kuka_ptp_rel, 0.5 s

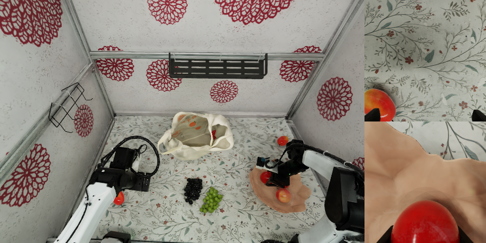R joints -11 98 60 -50 -20 -80, 305 -306 43, 12 32 -94, 94 -34 1, 57. L joints -6 59 46 -53 1 -1, 233 282 133, 42 -4 -91, -10 -99 0, 93. Camera -96 73 818, 70 3 -71, 4 -100 -1

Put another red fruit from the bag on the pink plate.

R: PTP_REL {A1 0.04, A2 -0.10, A3 0.57, A4 -0.99, A5 0.37, A6 0.01}
R: GRIP(74.7)
L: GRIP(93.4)
